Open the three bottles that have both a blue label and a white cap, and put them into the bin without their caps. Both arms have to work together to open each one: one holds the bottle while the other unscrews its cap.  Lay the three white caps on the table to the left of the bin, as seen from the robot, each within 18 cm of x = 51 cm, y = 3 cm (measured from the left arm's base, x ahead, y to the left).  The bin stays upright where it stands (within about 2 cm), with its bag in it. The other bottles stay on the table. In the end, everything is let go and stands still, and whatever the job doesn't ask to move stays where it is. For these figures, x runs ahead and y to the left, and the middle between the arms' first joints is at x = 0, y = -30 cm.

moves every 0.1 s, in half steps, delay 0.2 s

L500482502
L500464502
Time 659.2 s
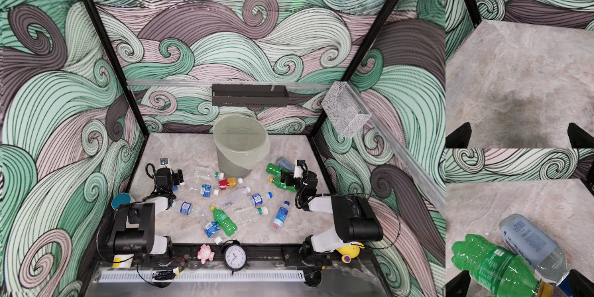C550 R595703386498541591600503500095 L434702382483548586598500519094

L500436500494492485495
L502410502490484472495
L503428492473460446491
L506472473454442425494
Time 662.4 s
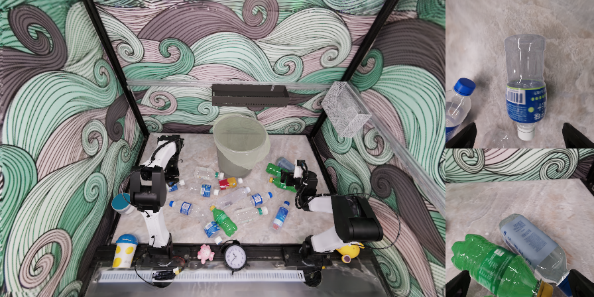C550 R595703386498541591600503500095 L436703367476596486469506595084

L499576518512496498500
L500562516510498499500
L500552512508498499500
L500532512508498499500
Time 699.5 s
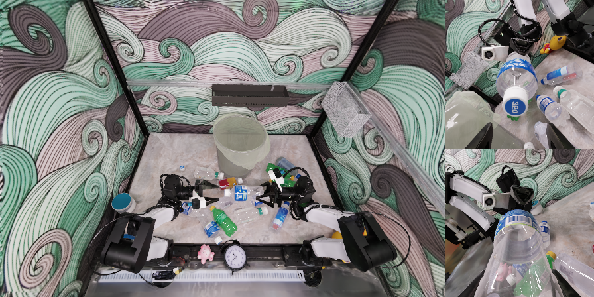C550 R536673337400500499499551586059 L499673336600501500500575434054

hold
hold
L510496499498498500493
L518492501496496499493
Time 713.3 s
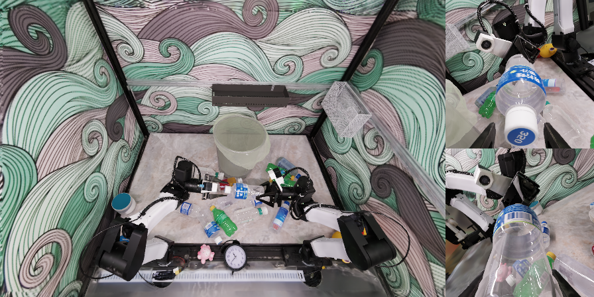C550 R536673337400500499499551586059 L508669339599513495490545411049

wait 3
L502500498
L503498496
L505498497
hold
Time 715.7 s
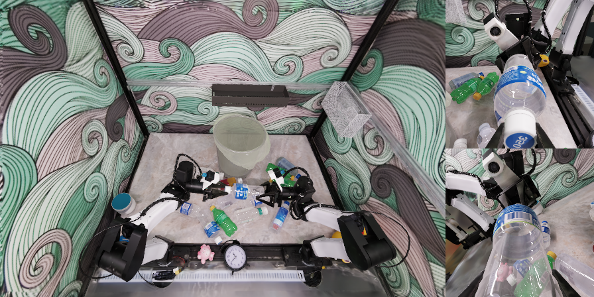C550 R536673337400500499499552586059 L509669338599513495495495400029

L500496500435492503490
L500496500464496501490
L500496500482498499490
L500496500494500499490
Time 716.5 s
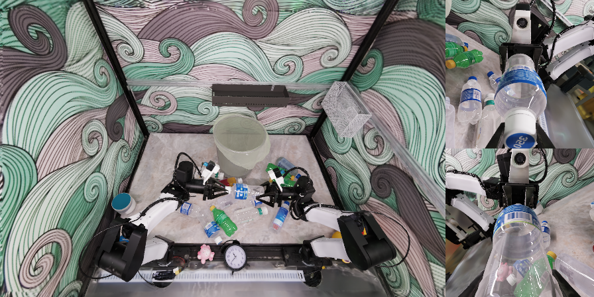C550 R536673337400500499499551586059 L508669338599513495503444417029

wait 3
L500498500486498500490
L500498500469496502490
L498498500429492504490
L498498500396488506490
L496498499366484508490
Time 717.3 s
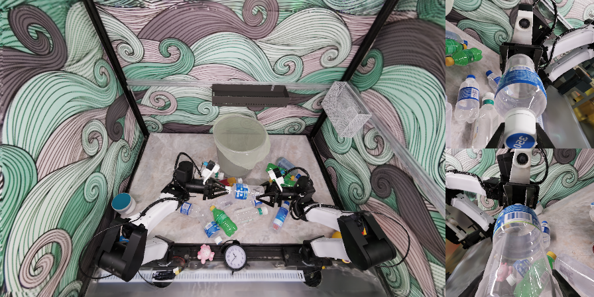C550 R536673337400500499499551586059 L508669338599513495504438422029

L496498499347482509490
L490498499339482510490
L484498498335482509490
L470498498349484509490
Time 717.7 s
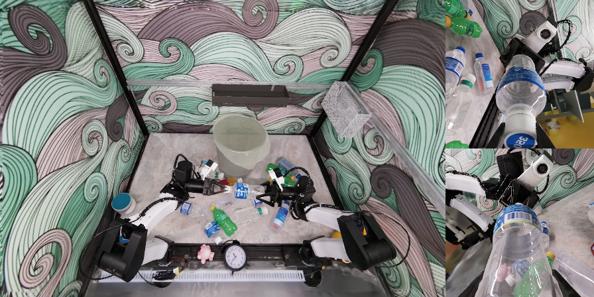C550 R537673337400500499499551586059 L508668339599513496511405470029

L458496500361486509490
L454494500392488507490
L456494496417492505490
L473498488445498502490
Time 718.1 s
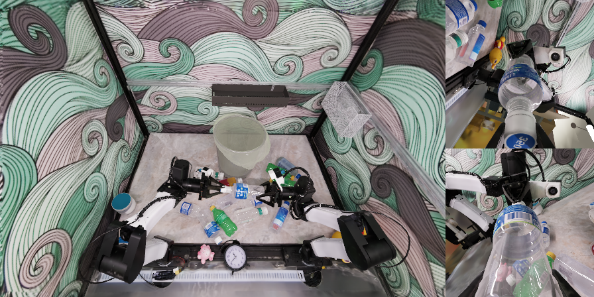C550 R536673337400500499499551586059 L502668340599513496514411543029

L486500488465500501490
L494500487478502501490
L495498493486502500490
L496496497490500499490
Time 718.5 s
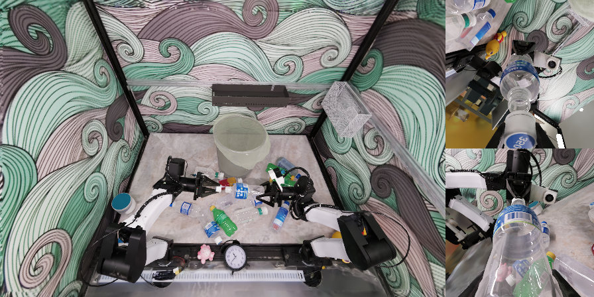C550 R536673337400500499499551586059 L499667339599513495514420559029

L496496499
hold
hold
hold
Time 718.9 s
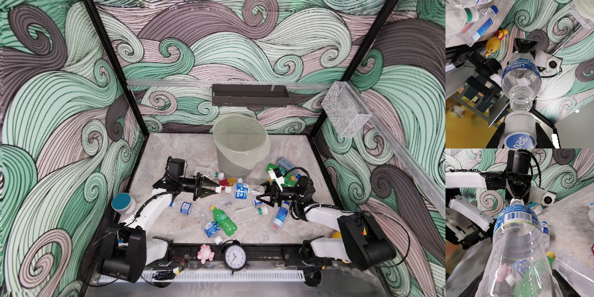C550 R536673337400500499499551586059 L499667339599513494514423562029

hold
hold
R508486503506508499490 L490506513499492506490
R517468508512518498490 L478514525496484512490
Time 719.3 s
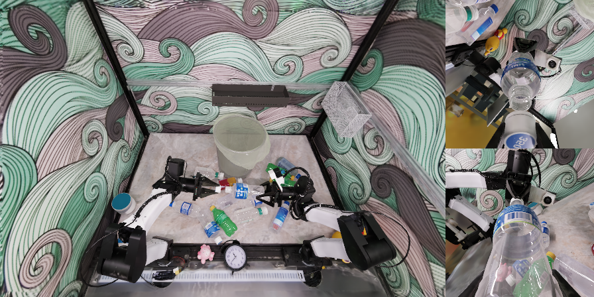C550 R536673337400500499499551586059 L499667339599512494513424563029

R536430517531538496490 L448530551490466529490
R553402528543554494490 L425546574483450546490
R567382540553570485490 L398568593475436563490
R575382545549580479490 L384590595466430572490
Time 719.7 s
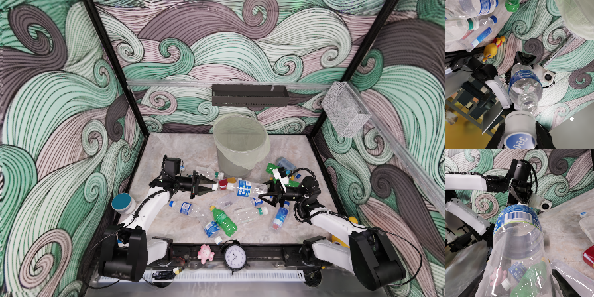C550 R539665337400499509508540591059 L494667344598518504510426566029

R564402565532584470490 L371602597459428579490
R555426584513586467490 L365606598458426583490
R528454621489586464490 L359602599456424585490
R508476645471588464490 L351600598456422587490
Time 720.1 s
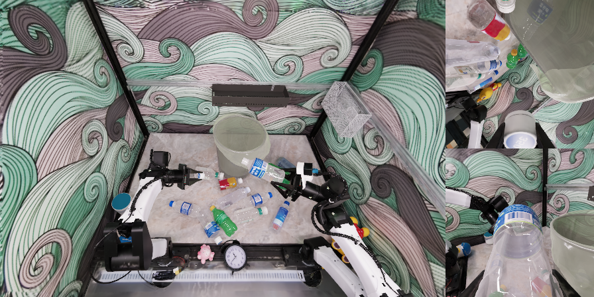C550 R549638340410493544544505590059 L477675360582548532506437577029

R491496662461582460490 L343596599458422587490
R491504668457580460490 L337594598457422589490
R484518661455562457490 L344598593450430580490
R473530652451544457490 L352598588444438569490
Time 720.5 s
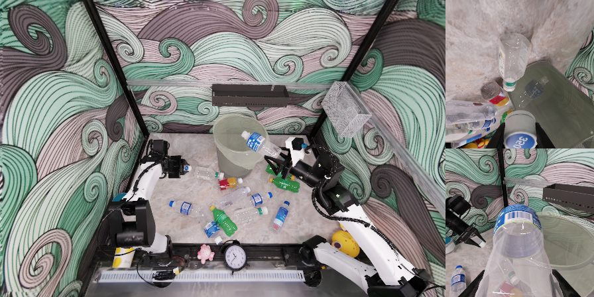C550 R544628361431513571572504570059 L458687377543579543498453588029

R466538631451526461490 L370606575435448549490
R458552613448516465490 L383614558427456532490
R461582590446508466490 L406612525431466519490
R463598574448506467490 L428606496436474511490
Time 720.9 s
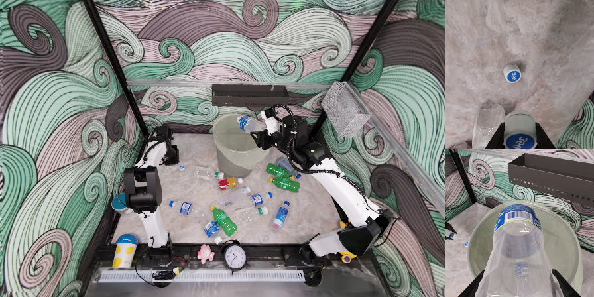C550 R536630389452542577585501552059 L440700398510595530482472594029

R474626555450504469490 L459596464448484509490
R480644542452506469490 L478584458460490509490
R488658529456508470490 L488570456471496508490
R492658527464512471490 L489562464477498509490
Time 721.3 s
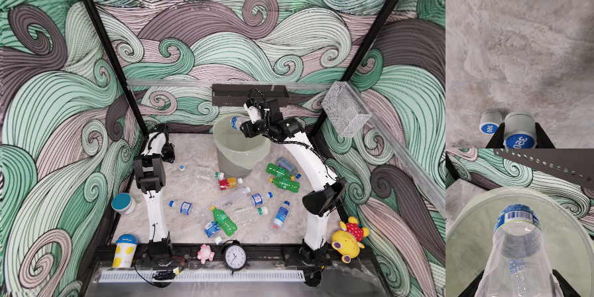C550 R528643405463564567587499549059 L429715406505599510470492595029

R495650520469514474490 L489552466481500509490
R498636518475516476490 L488546468482500510490
R504618517478516481490 L488540470482500510490
R508606513480514483490 L488534472482500510490
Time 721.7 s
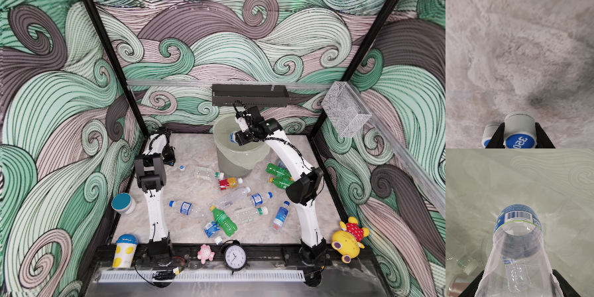C550 R526668410477581554588494547059 L429719404505600506469496595029

R513594510482512487490 L488532472482500510490
R513584506481510489490 L488530472482500510490
R512562502487508494490 L491526475485500508521
R508546499488506496490 L495516479489500505521
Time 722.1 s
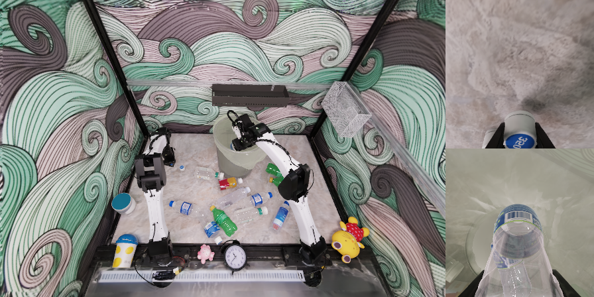C550 R527685412487588546589490544059 L429721404503600504469497595029

R508526499492506497518 L500506486494500503518
R506520501494506499518 L501504490
R506520501494506499516 L503502494
R506518499494506499500 L503500496
